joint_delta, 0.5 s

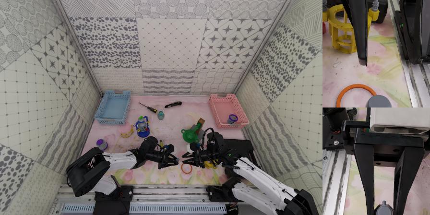R joints 30 54 29 -20 -55 -30, 132 -70 163, -6 91 -40, 99 -1 -15, 28. L joints -49 82 26 27 44 11, 134 -24 118, -12 -93 -33, -98 6 20, 23. Camera -112 59 886, 63 0 -77, 1 -100 1

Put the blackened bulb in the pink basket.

R545542483618551551499 L500500500500500500495
